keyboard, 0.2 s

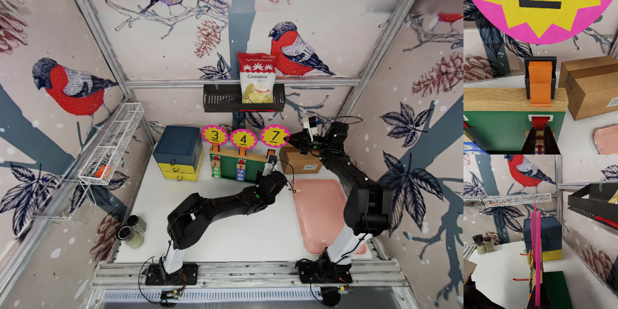R 227 561 557, -98 0 22, 22 8 97, 2. L 162 676 492, 20 26 94, 98 0 -21, 6. Camera 899, -1 77 64, 100 1 0

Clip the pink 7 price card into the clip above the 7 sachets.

R> x2 L> x1
